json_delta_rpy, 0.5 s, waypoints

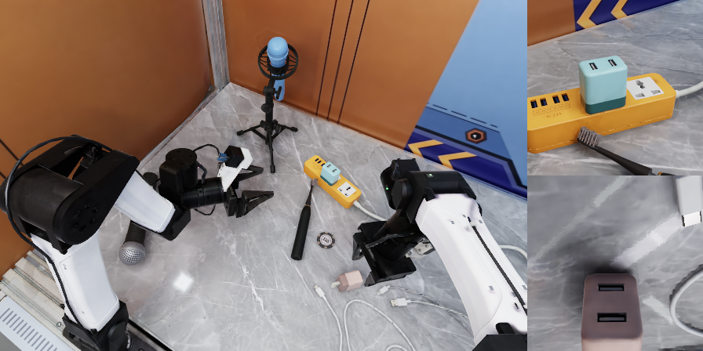R 350 -36 78, -21 16 -96, -69 -72 3, 51. L 404 226 109, 74 -65 -17, -65 -76 2, 66. Camera 42 7 709, 51 30 -80, 51 -86 0

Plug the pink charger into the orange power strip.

{"right": {"position": {"x": -8.1, "y": 8.2, "z": -58.1}, "rotation": {"roll": 0.5, "pitch": -0.7, "yaw": -1.4}}, "left": {"position": {"x": 0.0, "y": 0.0, "z": 0.1}, "rotation": {"roll": 0.0, "pitch": -0.1, "yaw": 0.0}}}
